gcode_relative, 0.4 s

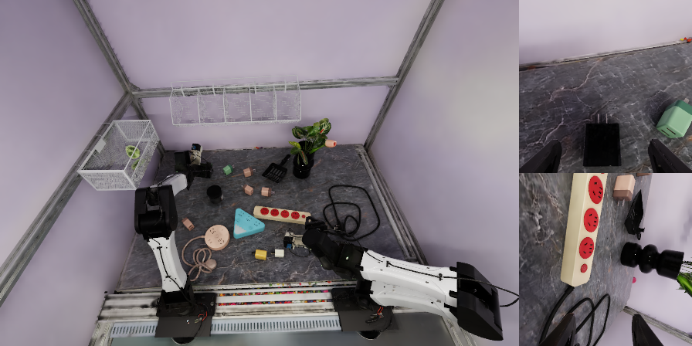R 228 -146 124, 85 11 -52, 51 8 86, 49. L 576 311 93, 79 -17 -59, -21 -98 0, 73. Camera -111 26 876, 62 1 -78, -3 -100 -3

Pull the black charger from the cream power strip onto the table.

T1 G91 G1 X0.0 Y0.0 Z0.0 A0.0 B0.0 C0.0 S49.7
T2 G91 G1 X-13.9 Y0.1 Z9.2 A0.1 B0.5 C0.1 S73.4
